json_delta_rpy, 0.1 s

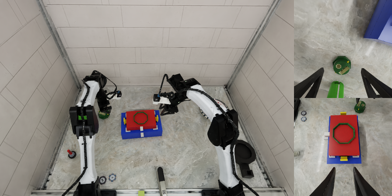R 403 -28 160, -5 58 -81, 100 8 -1, 40. L 494 309 85, 8 -13 -99, -94 -35 -3, 89. Camera -122 66 886, 65 -1 -76, -1 -100 1

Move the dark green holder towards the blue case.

{"left": {"position": {"x": 1.3, "y": 0.3, "z": -0.8}, "grip": 1.00}}
